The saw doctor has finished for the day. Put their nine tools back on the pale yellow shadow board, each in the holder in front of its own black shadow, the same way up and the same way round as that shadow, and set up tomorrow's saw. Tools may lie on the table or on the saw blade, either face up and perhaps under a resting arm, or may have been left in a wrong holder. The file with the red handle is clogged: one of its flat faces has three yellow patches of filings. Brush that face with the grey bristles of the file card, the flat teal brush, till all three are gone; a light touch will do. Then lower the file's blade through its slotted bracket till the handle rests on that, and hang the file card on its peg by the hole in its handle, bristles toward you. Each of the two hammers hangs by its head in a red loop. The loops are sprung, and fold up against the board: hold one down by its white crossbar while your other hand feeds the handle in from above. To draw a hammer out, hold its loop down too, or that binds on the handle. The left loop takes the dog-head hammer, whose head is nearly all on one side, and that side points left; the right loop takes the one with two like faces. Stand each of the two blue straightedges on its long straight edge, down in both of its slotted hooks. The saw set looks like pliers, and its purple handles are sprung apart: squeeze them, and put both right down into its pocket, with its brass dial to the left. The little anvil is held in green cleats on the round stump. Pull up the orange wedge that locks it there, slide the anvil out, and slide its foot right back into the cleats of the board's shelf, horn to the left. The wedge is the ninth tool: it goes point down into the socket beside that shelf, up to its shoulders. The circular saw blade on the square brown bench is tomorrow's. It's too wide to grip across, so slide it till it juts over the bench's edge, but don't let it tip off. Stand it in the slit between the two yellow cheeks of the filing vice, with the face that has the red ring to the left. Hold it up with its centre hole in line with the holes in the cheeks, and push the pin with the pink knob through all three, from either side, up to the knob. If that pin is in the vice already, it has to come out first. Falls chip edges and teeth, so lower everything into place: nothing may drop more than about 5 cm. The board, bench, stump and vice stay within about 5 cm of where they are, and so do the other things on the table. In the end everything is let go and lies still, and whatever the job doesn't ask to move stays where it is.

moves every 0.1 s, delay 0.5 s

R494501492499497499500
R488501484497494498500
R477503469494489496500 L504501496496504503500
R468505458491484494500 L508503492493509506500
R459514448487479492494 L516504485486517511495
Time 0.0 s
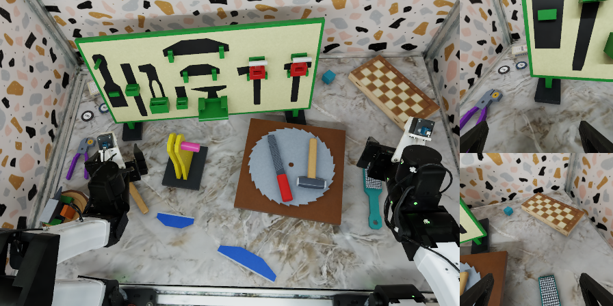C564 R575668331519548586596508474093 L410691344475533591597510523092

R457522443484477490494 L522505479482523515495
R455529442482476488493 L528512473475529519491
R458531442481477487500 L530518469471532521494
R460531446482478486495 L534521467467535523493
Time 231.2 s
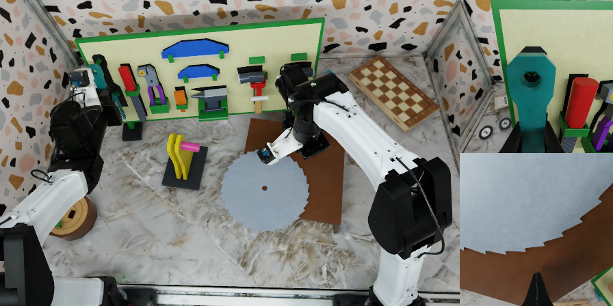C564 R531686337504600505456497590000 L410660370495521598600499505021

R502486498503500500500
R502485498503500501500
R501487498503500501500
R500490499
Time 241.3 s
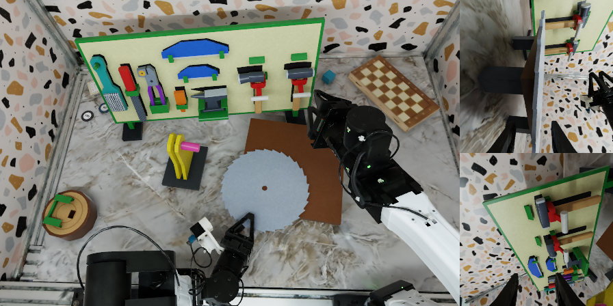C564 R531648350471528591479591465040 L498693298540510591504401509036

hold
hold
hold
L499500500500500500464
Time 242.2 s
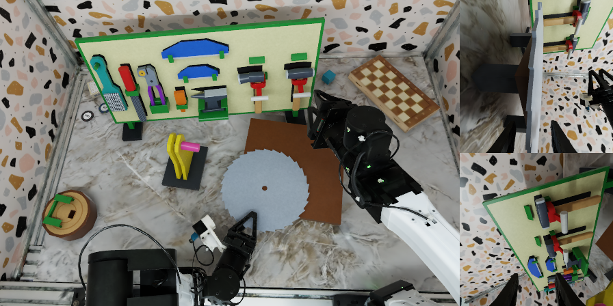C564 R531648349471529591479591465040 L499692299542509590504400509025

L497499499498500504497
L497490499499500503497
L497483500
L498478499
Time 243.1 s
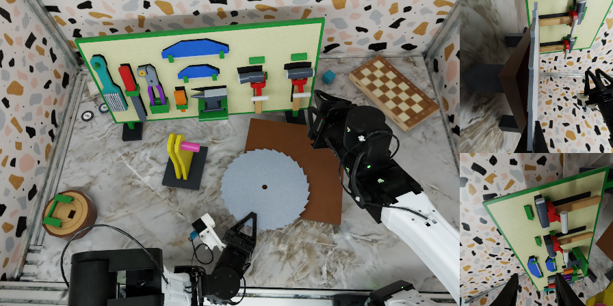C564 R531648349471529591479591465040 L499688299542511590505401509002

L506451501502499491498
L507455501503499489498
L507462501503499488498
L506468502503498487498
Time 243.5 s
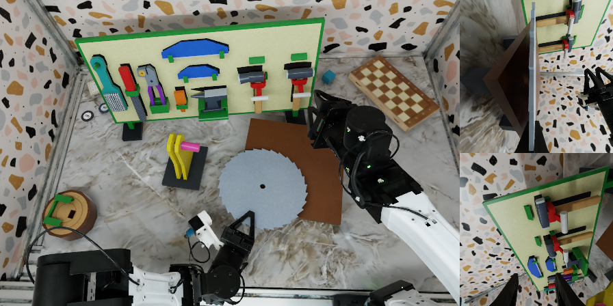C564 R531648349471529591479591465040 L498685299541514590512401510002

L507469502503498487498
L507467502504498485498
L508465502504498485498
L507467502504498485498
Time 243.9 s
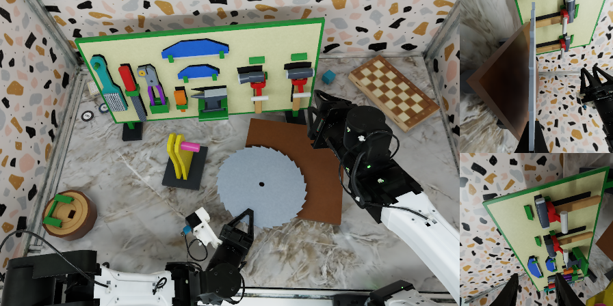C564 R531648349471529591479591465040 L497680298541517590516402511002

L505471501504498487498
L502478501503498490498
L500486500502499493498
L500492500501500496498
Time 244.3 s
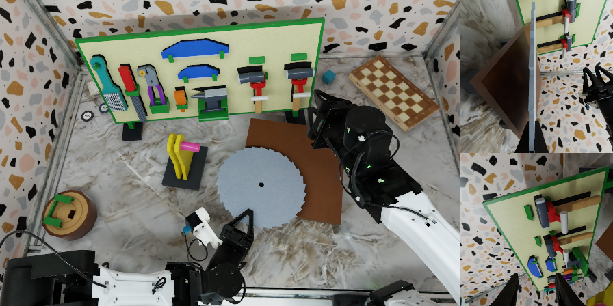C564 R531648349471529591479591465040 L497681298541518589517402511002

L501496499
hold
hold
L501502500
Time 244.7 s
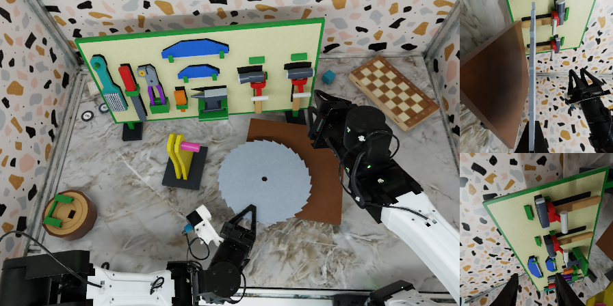C564 R531648349471529591479591465040 L499674299541512591507401510002

L500502500
L501502500
L501502499
L501502499
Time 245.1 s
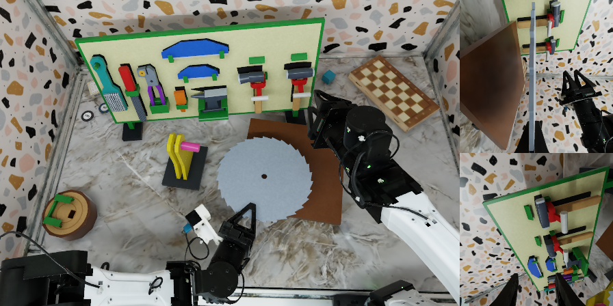C564 R531648349471529591479591465040 L499672299541510591504400509002

L501502499
L501502500
L500502500
L500502499
L500502499
L500502500
L499502500
L496496497499501503498
L493490493498503506498
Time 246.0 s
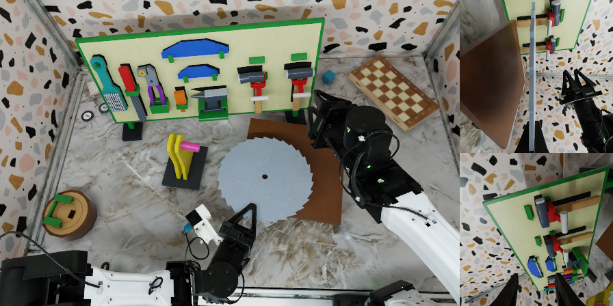C564 R531648349471529591479591465040 L499672299541510591504400509002

L489483490497504508498
L489480488497505510498
L488482485495506515498
L487484484494508519498
L482483482493509522498
L477483481492510525498
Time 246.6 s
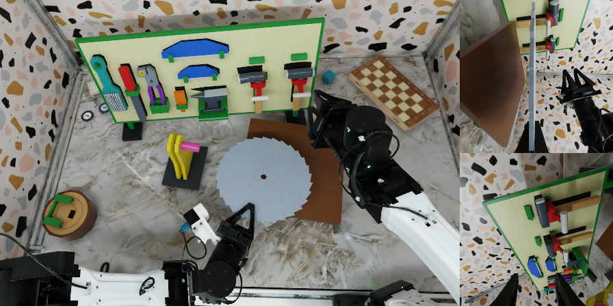C564 R531648349471529591479591465040 L497669299542511590506401509002

L473487481491512529498
L470490481491512531498
R492503498500499500500 L466497482490513534498
R484507495500497500500 L464501483490514537498
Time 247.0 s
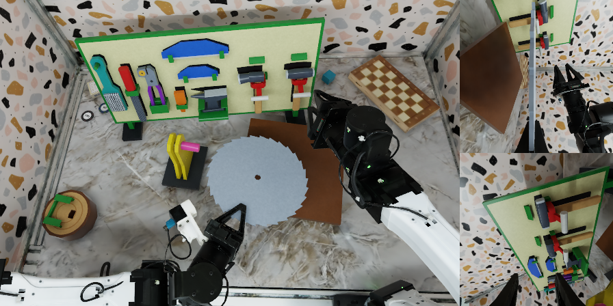C564 R531648349471529591479591465040 L493659295547517587515402511002

R468515490500495500500 L461503485490516538498
R455520486501493500500 L457502486490516538498
R444525485502492501506 L452505489490517540498
R441529485502492501506 L451507490490518541498
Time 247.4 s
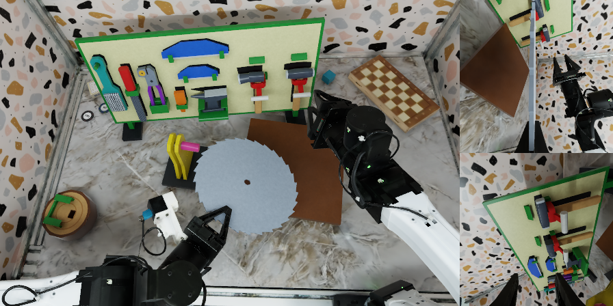C564 R531648349471529591479591465040 L485647289553534578538409515002

R438527485503493502506 L450514492489520542498
R437523485504493504500 L452520493488521543498
R438520486504494505500 L453527494487522543498
R439521486504494505500 L455529495487523541498
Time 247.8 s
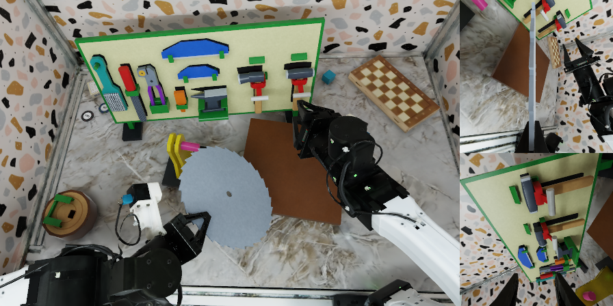C564 R521653345464530588483591462042 L476643286551554567562423514002

R443519487504494504500 L459532499487522537498
R444515488504494505500 L463532502488521533498
R451506492505496506500 L471529503490519527498
R456500494505497507500 L477527502491516523498
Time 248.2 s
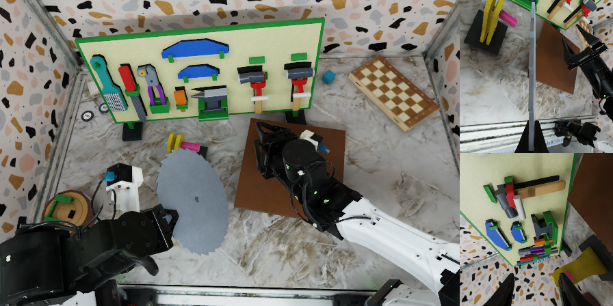C564 R496666338451531582491591460049 L460644286535577554589455507002

R467498497504498506500 L482525500492513519498
R474498499503499505500 L485522500493509515498
R484497501502501504500 L489516499495506511498
R490497502502501503500 L492512499496503508498
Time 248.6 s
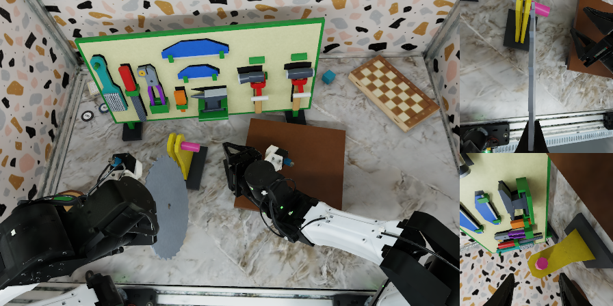C564 R481676332444532577496591459049 L450651289519588543598481496002

R493497502501502503500 L494509498496501506498
R494498503501502503500 L494508498496500506498
R495499502 L494508498496499506498
R494499502 L494508499496499505498
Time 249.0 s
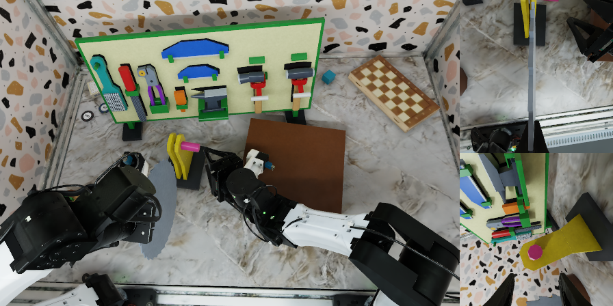C564 R471677330440528575495592462049 L446656290511592538599495485002

R495499501 L494507498497499505498
R497498501 L495505498498499504498
L496503498499500503498
L498501499
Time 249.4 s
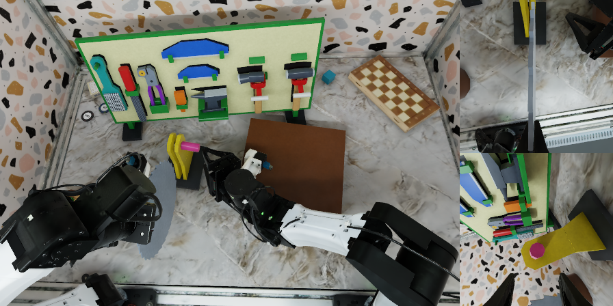C564 R470676330440527575494593463049 L446656290510592537598497482002

hold
hold
hold
hold
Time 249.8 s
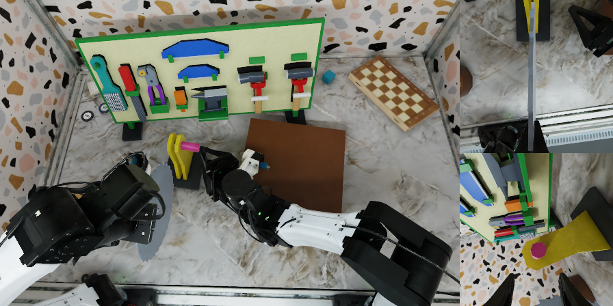C564 R469676331440525576492593463049 L445658290507594535599499483002

hold
hold
hold
R495503505 L501502505
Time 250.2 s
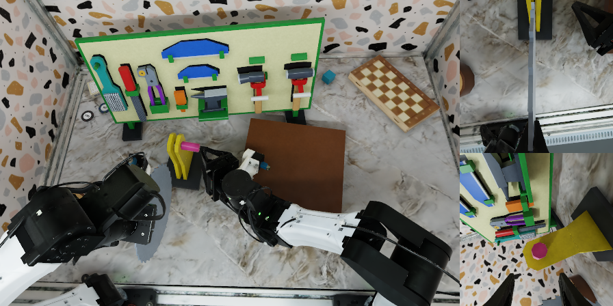C564 R469676331440525576492593463049 L444658290505594535599501483002

R490505510500501499500 L502504509
R486507515 L502507513
R487508516500502499500 L504507516
R489508516 L505506518
R491508515 L507505518501501497498
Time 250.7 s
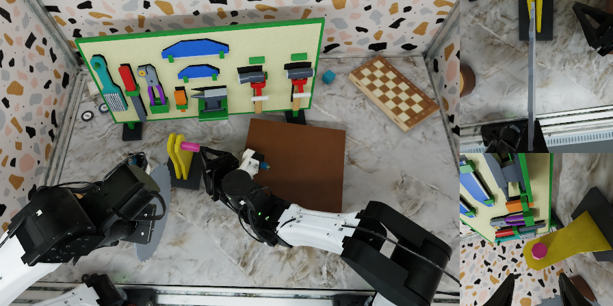C564 R469676331440525576492593463049 L444658290505594535599501483002

R493506514 L507506518501501496498
R496506513 L508506517501501496498
R500505510 L507504512501502496498
R502505506 L507501508501502496498
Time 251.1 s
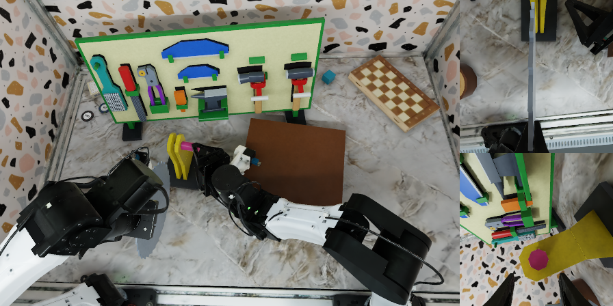C564 R463678335441525577491593464049 L443661293502594534599503484002

R503505504 L507499505501502496498
R503505503 L506499504501501496498
R503505503 L505499503500501496498
R503505503 L505499503500501497498
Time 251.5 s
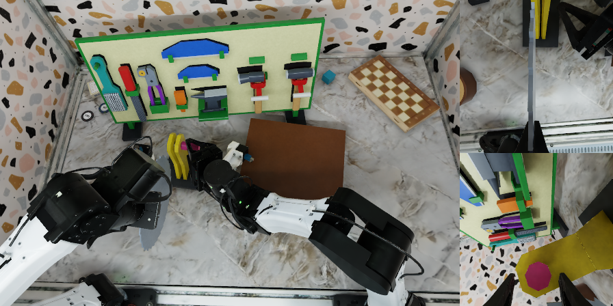C564 R460679339441524577490593464049 L444663298502594534599504485002

R503505502 L504500502
R502504501 L503500502
R500503499 L502499501
hold
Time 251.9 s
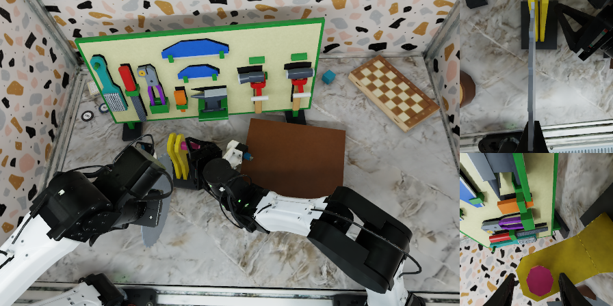C564 R460679339441524577490593464049 L444663298503594535599503484002

hold
hold
hold
hold
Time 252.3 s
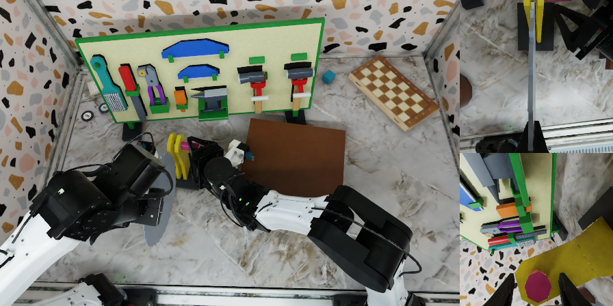C564 R461680340442525577491593463049 L445663299505594535599501484002

R500500500501501500460
R500500500501501500460
R500500500500501500472
R501501500500500500480
R501501500500501500480
R501501500500500500480
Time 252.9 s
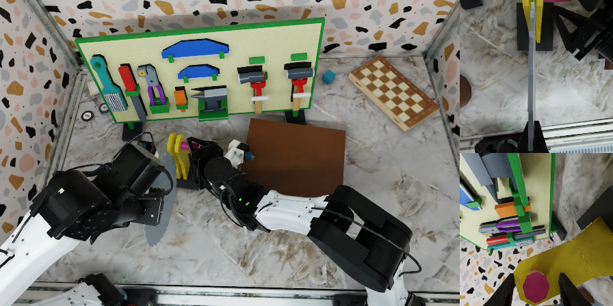C564 R461680340442525577492593463029 L446663299505594535599501483002

R506502499
R512502499499500500490
R519502497
R525503496
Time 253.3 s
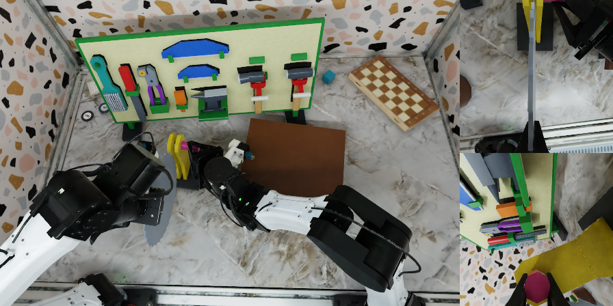C564 R461680340442525577492593464021 L446663299505594535599501483002

R530503495
R531502496
R521502497
R513501497
R506498498
R505498497
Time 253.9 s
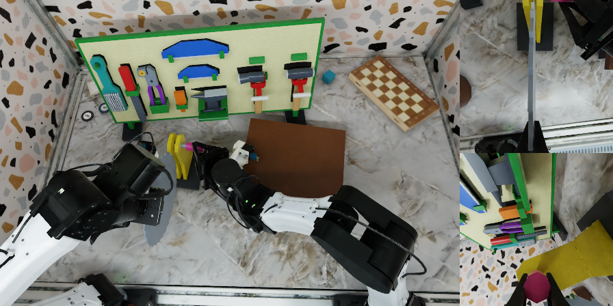C564 R465680339441523578490593465021 L446663299505594535599501483002

R505498497
R505498498
R504498498
R501496499
